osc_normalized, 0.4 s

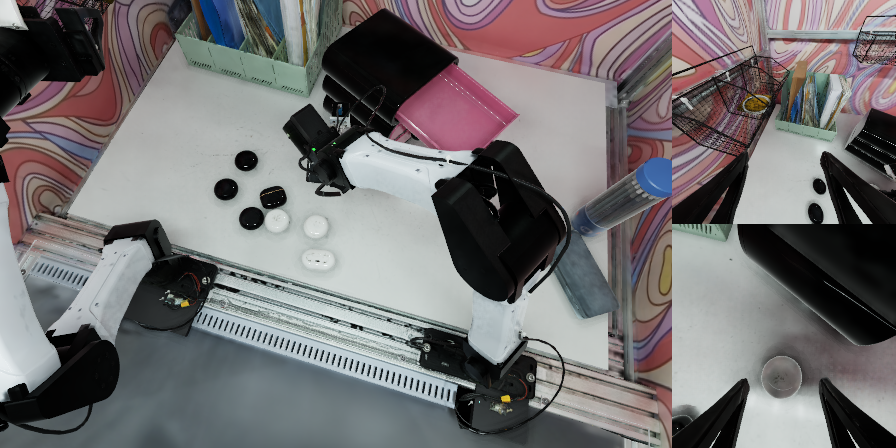R 296 36 49, 54 8 -84, 19 -98 2, 69. L 198 362 387, 93 23 -27, 24 -97 0, 72. Camera -96 -66 696, 38 10 -92, 28 -96 0

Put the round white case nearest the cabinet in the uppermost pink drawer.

[0.001, 0.001, -0.150, -0.008, 0.007, 0.004, -0.48, 0.000, 0.000, 0.000, 0.000, 0.000, 0.000, -0.50]
